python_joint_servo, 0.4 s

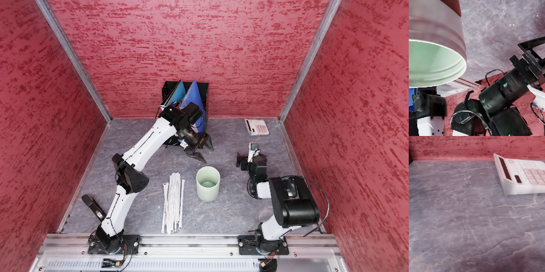R joints 3 90 21 49 2 2, 392 -292 101, 94 2 -34, 2 -100 0, 97. L joints -40 134 149 -91 39 -103, 295 -78 243, -25 -61 -75, 86 -50 11, 63. Camera -130 -68 882, 64 0 -77, 0 -100 0
right.servo_j([0.053, 1.570, 0.368, 0.856, 0.033, 0.027])
right.gripper.move(0.097)
left.servo_j([-0.693, 2.332, 2.597, -1.588, 0.684, -1.790])
left.gripper.move(0.063)

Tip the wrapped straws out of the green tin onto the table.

finish()
